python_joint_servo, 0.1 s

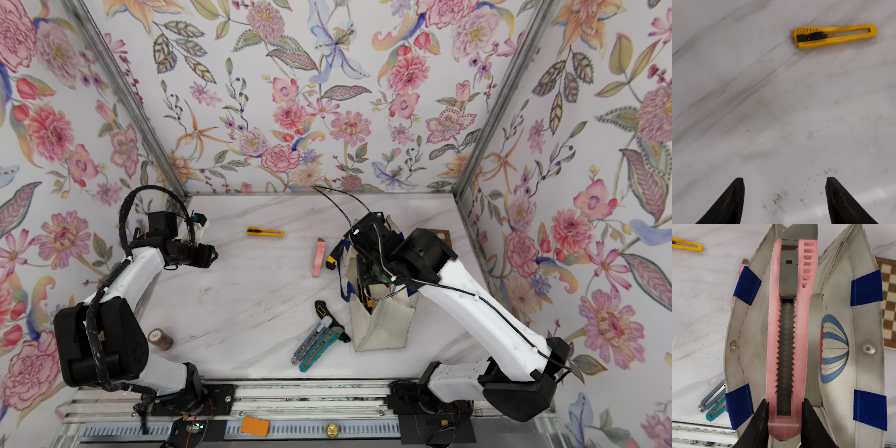R joints 46 75 93 -83 21 37, 220 -152 290, 53 5 -85, 10 -100 1, 24. L joints 11 86 62 -36 13 20, 369 337 127, 53 -14 -83, -23 -97 1, 60. Camera -138 -58 873, 64 -1 -77, -1 -100 0
right.servo_j([0.809, 1.309, 1.624, -1.450, 0.367, 0.639])
right.gripper.move(0.024)
left.servo_j([0.184, 1.500, 1.074, -0.620, 0.222, 0.354])
left.gripper.move(0.060)

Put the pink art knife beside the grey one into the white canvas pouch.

right.servo_j([0.813, 1.255, 1.635, -1.483, 0.396, 0.626])
right.gripper.move(0.000)
left.gripper.move(0.059)
